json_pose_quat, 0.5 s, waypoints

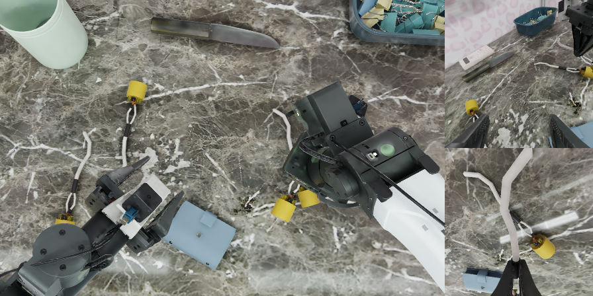R 298 -143 89, 8 12 -99, -50 -85 -14, 8. L 277 79 151, 68 -61 -40, -71 -68 -18, 67. Camera 225 4 768, 16 -2 -99, -1 -100 2
{"right": {"position": [0.298, -0.143, 0.089], "rotation": [0.067, -0.962, 0.262, -0.025], "gripper": 0.008}, "left": {"position": [0.277, 0.079, 0.151], "rotation": [0.143, 0.751, -0.372, 0.527], "gripper": 0.067}}

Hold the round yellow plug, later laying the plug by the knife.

{"right": {"position": [0.333, -0.083, 0.105], "rotation": [0.107, -0.929, 0.351, -0.042], "gripper": 0.000}, "left": {"position": [0.268, 0.045, 0.140], "rotation": [0.113, 0.739, -0.361, 0.557], "gripper": 0.066}}
